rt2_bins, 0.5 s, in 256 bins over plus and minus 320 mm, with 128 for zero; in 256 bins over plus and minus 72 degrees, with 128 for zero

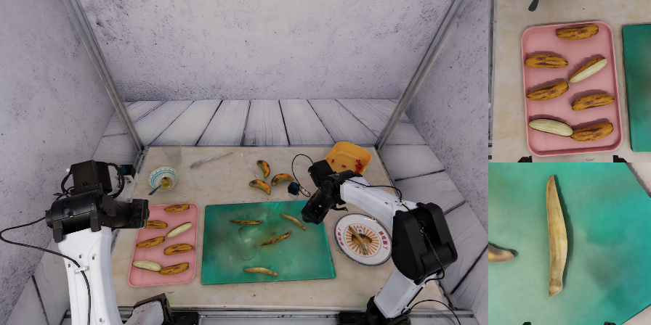R 326 -158 91, 14 20 -97, 80 -60 0, 40. L 206 348 305, 50 0 -87, 1 -100 0, 45. Camera -133 63 888, 66 1 -75, 0 -100 -1

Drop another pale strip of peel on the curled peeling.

0 132 137 121 128 128 130 137 128 128 128 128 128 128 122
